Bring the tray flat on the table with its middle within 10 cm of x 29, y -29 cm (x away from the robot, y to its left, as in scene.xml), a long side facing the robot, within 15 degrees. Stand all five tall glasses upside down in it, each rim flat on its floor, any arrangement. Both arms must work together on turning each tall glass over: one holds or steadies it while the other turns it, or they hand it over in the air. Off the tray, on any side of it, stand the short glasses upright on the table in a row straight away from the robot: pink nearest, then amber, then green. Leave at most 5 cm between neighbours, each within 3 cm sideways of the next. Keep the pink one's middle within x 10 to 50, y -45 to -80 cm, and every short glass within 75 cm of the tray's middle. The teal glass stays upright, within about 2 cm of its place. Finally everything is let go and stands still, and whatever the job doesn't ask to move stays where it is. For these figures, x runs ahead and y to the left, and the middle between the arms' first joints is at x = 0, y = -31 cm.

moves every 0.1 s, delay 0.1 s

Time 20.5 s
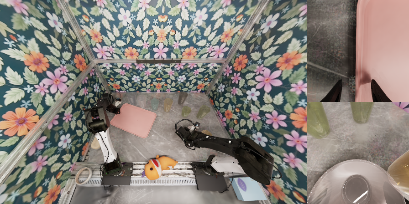C551 R579689322544567560581499441080 L411697377510597523593499463035

R499501500500499501511 L490499501499500500476
R496493509506501501500 L488499502
R498478503505502499500 L492494500
R502466494503503496500 L494488499501499501500
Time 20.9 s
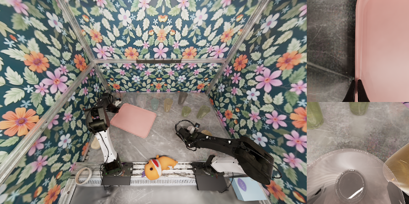C551 R580692319545571555581493442092 L411696377510597522593499462005

R496455490500499497500 L497485497503498502496
R490452489498495498500 L500482495505496503496
R493457484491485497500 L505482486505494503496
R496464479484476497500 L508482481506491504496
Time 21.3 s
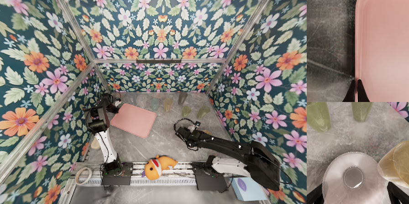C551 R577681316543571555584492446092 L412696375510597522593498464004

R504474469478460499500 L514483475505489504496
R507480462474446502500 L521486473505487504497
R515484462477437504500 L529488471505485503497
R519489461481431503500 L532490470504484503497
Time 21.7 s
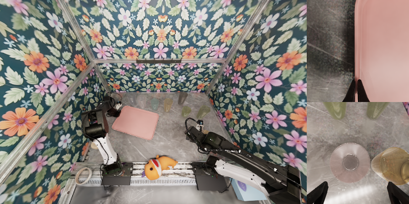C551 R581670306516584552598491484092 L420694362507597523597499474004

R530495468483437500500 L534490471504483503497
R541495474485442499500 L534491473505482503497
R552491480487449503500 L535492472504482503497
R560485487491453506500 L535493472504482503497
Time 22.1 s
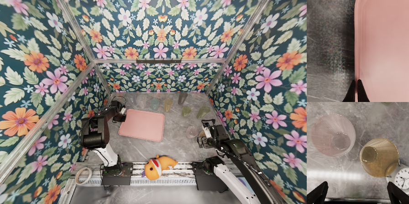C551 R592671298504593537599491512092 L433694351504597523599499485004

R558486493495460508500 L535493474505483503497
R557492495498466508500 L534494474505484502497
R541493498503471506500 L531496480506487502497
R523493502507475503500 L528499486506489502497
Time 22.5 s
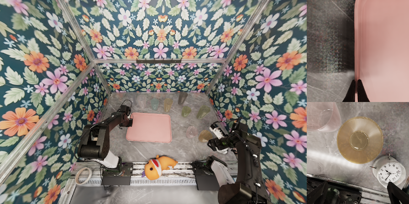C551 R608671294492597522596502528092 L448693340502597523600499495004

R504492507509478500500 L523504491505493502497
R497489509509485498500 L519508494504495502497
R499489508507492499500 L507507498503495503497
R500490508506495499500 L498504500502495504497
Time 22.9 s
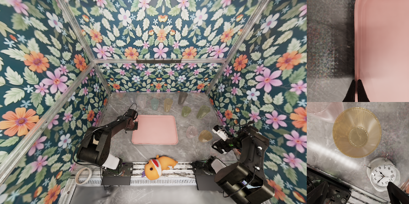C551 R611672293485597521589504544092 L458696334503597523600497498004

R500490508506497499500 L497501499500496505527
R500493506504499499500 L499500495499497506527
R500496504 L500493492497498506519
R501498502 L499486491496499505500
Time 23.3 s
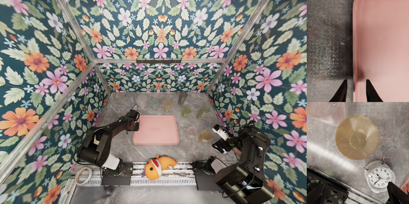C551 R611670295485596525588501548092 L460696332502598522600499499030

L496470496498498504500
L495456501501498504500
L496451508504498502515
L497453511506498502515
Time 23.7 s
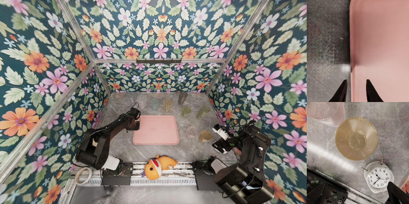C551 R611669295485595526588501548092 L461688333501598521600499500033

L495471506504499503508
L494486500501499503500
L493495497500499504500
L493495499501499504500
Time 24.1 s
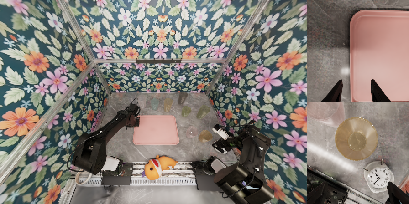C551 R611669295485595526588501548092 L462680335502597524600498500044

L494495501502499503500
L494495502502499503500
L495495502502499503500
L496496502
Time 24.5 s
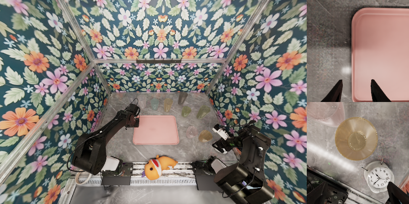C551 R611669295485595526588501547092 L461679334500597524600500501044

L498496502
L500497502
L501498502
hold
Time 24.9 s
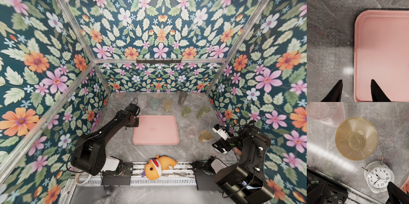C551 R611669295485595526588501547092 L460678335499597525600501501044

hold
hold
hold
R502509515502503497500 L503492524508500500540
R503519530504507495500 L506483547516501500540
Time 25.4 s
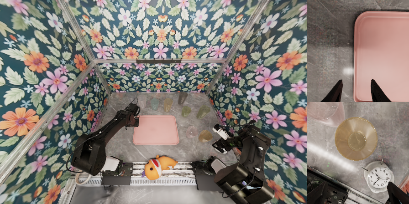C551 R611669296486595526588501547092 L460678335499597526600501501063

R494530537504506496500 L512473568526502500530
R488538536502505498500 L514471577531503500510
R486537532501504499500 L514472576532503501505
R487534529501504500500 L515471576533504501500
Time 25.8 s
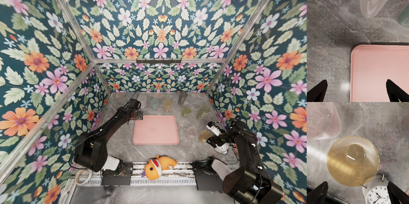C551 R606679306486595526587499549092 L464669354500587550600500501092

R489527522500503500500 L514476568529504501500
R490523517500502500500 L513480560525504501500
R494515509 L512484549518504501500
R498510503500502500500 L511487543513504501500
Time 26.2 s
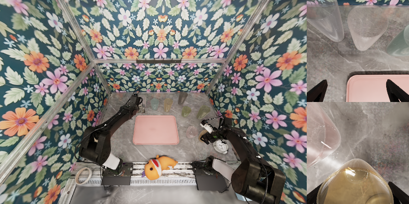C551 R602685311485596526587501549092 L467664369501574567600500499092

R500506499500502500473 L508490531509503501500
R500506498499501500473 L504495520506502501500
R497507490496501501485 L501500511504502501500
R494508483492501502486 L501503508503501501500
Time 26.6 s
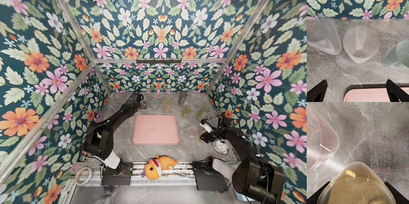C551 R602686312485595526588500548080 L469661376503569572600500497092

R497494487492502501486 L501503508
R500480493493504500490 L500503508
R504466518496508498490 L500504506
R508457544500512496490 L499504504
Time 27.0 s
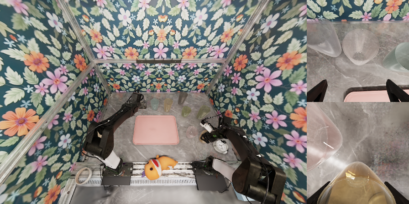C551 R602682312485596523589503545080 L470660377503568573600500496092

R499465566502518497490 L499502502
R490475576503524498490 L499502500
R467487572505525499490 L499502499
R453491568508524500490 L499503499
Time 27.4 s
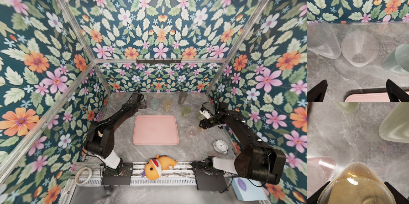C551 R599671333491596526594500534080 L470660378503567574600500495092

R448508547507519500490 L499503498
R452523532506516501490 L499503498
R469536516503512501490 L499503498
R480543507501508500490 L499503498
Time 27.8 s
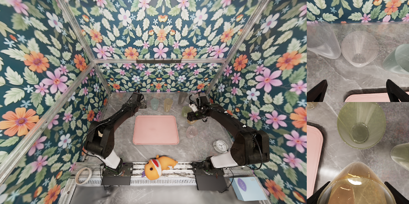C551 R580674346493595530597500524080 L470660378503567574600500496092

R493538501500506500490 L500503498
R499531499500504499490 L500502498
R501517501502503499490 L500502499
R501509503502502499490
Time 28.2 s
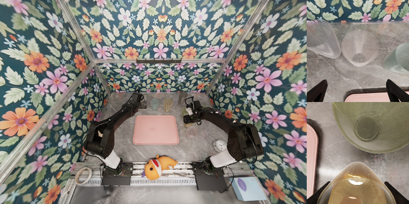C551 R577686345494596526598502518080 L470661378503567574600501496092

R501506503
R501506501
R501506501
R501506500
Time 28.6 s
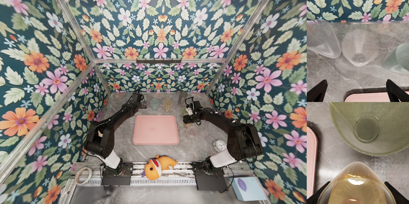C551 R577686346493596528599502517080 L470661378503567574600501496092

R501506500
R501506498
R502506497
R502505496
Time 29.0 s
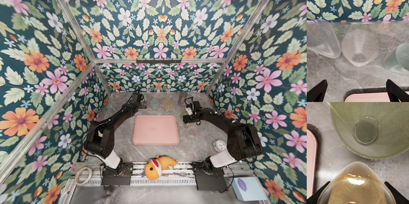C551 R577686346494595529599501517080 L470661378503567574600501496092

R502505496
R502505496
R502505496
R502505496498500499514 L503504514501501499500
R502504495498500499514 L507507529502502499500
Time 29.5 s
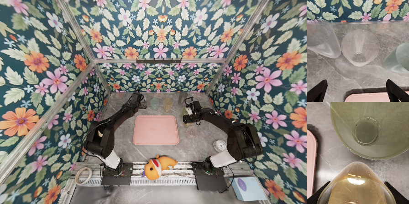C551 R577686346494595530599501517081 L470662378503567574600501496092

R503504490496500499511 L509514541503502498500
R502498489495500499500 L509511549505502498500
R502483487496500499500 L506507548506501497500
R502471484497500499500 L505504546506501498500
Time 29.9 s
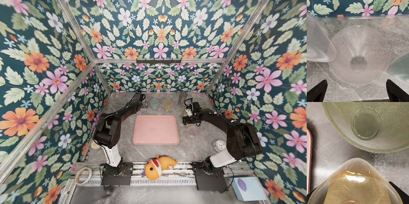C551 R578689343496597524599500517092 L472674389502571571600502496092

R492455486499500506500 L505501538505502498500
R482440491503500512500 L505499532505502498500
R473431494505503524500 L504493521505502498500
R467430493505505534500 L504489514505502498500
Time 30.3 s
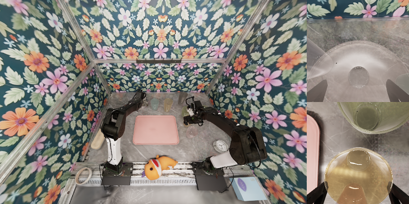C551 R576680340492597523599504516092 L472678396501571570600502496092

R466431495506508544500 L503486511505502498472
R467431500507511550500 L504485511505502498472
R465429503508511554500 L502488507502502499485
R462427504509511556500 L501491503500502500488
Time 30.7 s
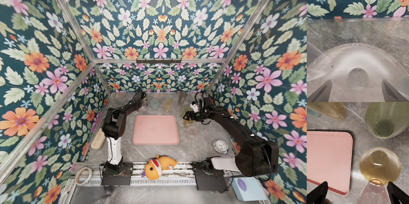C551 R569663340461587532592539506092 L472679397501571571600502496078

R459426502510509557500 L502480498498502498488
R459422502511509557500 L504470494496503497488
R462418502513509556500 L511444497498503488490
R466414502515510555500 L517421499500502480490
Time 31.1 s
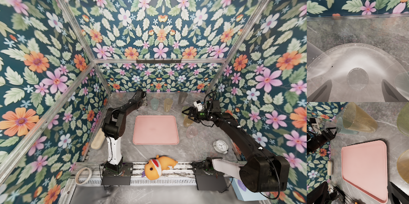C551 R560650340431556545561579495092 L473678396503574567600501494078

R468429496511509551500 L518399498503500466490
R467443490508508547500 L518386494505498456490
R466448487506502537500 L522385485507499448490
R467446488507499527500 L529390479508500445490
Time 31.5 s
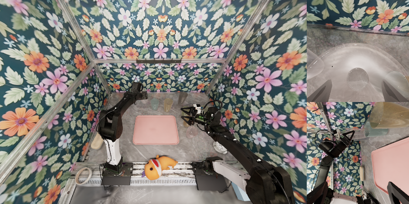C551 R549642337419522555520597489092 L476655397522570568596473496078

R480446495511500518500 L540405465506503443490
R492457498511501511500 L547418455505505442490
R501468501509502507500 L548432446504506442490
R502475500508502504500 L549436443506505442490
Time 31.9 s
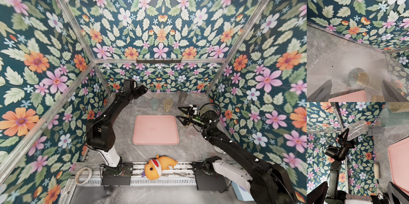C551 R542634336416507554503600491092 L483634385553547571566425500078

R502478499508501503500 L548444442507504444490
R501480498508501502500 L543448442508502446490
R501482498507500501500 L538458446507501454490
R501486498505500501500 L534466450506501460490
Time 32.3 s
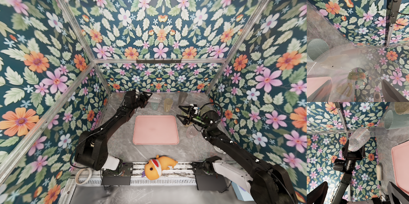C551 R542631336417504556501600494092 L497635366569523569526404506078

R500491499503500500500 L531468457506503471490
R500494500 L528470461506504479490
R500495501 L517465475508503485490
R500496501 L507463485509501489490
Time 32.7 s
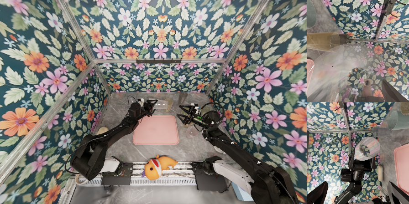C551 R542630335417502556500600496092 L506637355574513566510401509078

L500465494509499492490
L498470495508499493490
R500503500 L500473494507500494490
R500503500 L500473494507501494490
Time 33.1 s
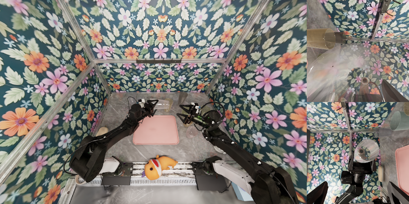C551 R542628335417501556500600498092 L507635354574509567506400508078

R500502500 L500477494507501495490
L501484496505501497490
L502494497
L502501499
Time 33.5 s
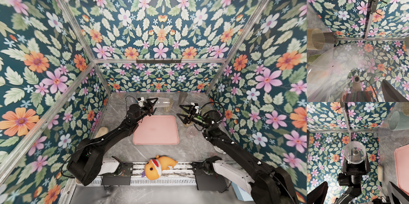C551 R542629335417502556501600497092 L507628352575501567501400501078

L501504500
L500503500
L500503500
L500503500
L500503501
L500503501
L500503500
L500503501
L500503501
L500502501
L500502501
R491494513502501501500 L500502501
R482488526503503501500 L500502501
R467488537503501501500 L500502501
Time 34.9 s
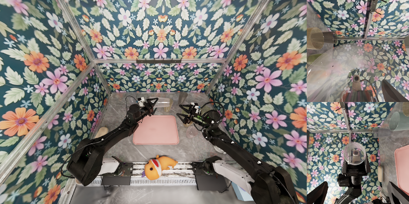C551 R541628337417502556501600497092 L507628352575501567501400501078

R458491540
R458496535501500500500
R460499529
R469501520501500500500
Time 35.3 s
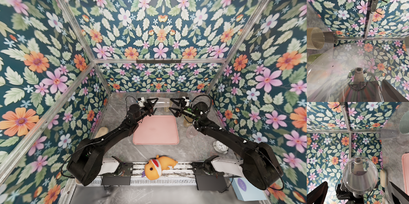C551 R526626349416503554501600497092 L507628352575501567501400501078

R475504515500499500500
R486505509
R492504506
R496503502501500500462
